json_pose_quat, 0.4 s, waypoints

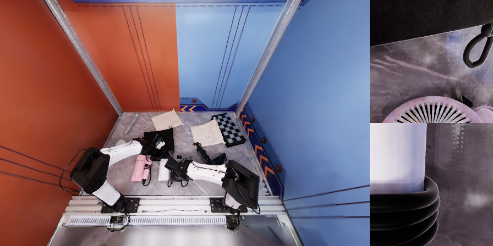R 144 -2 22, 9 29 -95, 3 -96 -29, 0. L 262 78 38, -3 -52 -85, -1 -85 52, 67. Camera -54 -64 793, 65 0 -76, 0 -100 -1
{"right": {"position": [0.144, -0.002, 0.022], "rotation": [0.145, -0.988, -0.007, -0.047], "gripper": 0.000}, "left": {"position": [0.262, 0.078, 0.038], "rotation": [0.269, 0.963, -0.010, -0.010], "gripper": 0.067}}

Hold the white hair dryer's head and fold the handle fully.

{"right": {"position": [0.153, 0.035, 0.026], "rotation": [0.154, -0.986, 0.011, -0.065]}, "left": {"position": [0.266, 0.083, 0.037], "rotation": [0.258, 0.966, 0.006, -0.006], "gripper": 0.026}}
